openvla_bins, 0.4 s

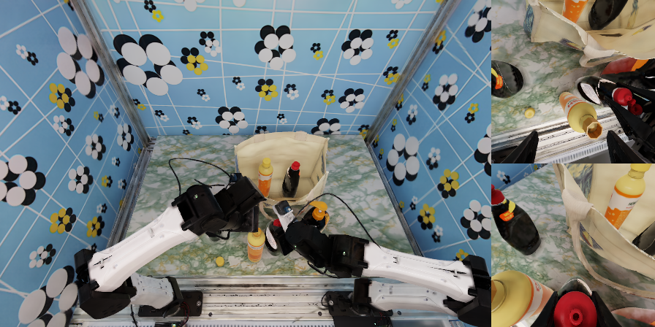R 100 194 731, -45 -17 88, 83 -43 35, 31. L -6 157 661, 27 26 93, 96 -5 -27, 67. Camera 898, 0 -62 -79

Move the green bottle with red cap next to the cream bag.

128 129 129 127 129 127 0 106 135 141 162 96 117 187
